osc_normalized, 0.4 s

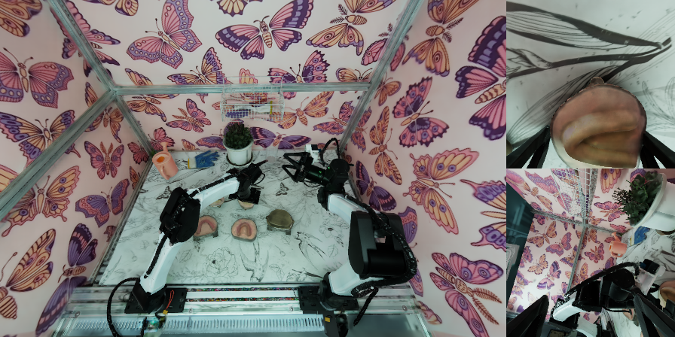R 411 -175 277, 48 87 7, 24 -6 -97, 95. L 402 -8 19, 24 -4 -97, -22 -98 -2, 95. Camera -49 -48 798, 64 0 -77, -1 -100 -1

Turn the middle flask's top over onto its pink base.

[0.000, 0.000, 0.000, 0.000, 0.000, 0.000, -1.00, -0.002, 0.003, 0.002, 0.000, 0.000, 0.000, -1.00]
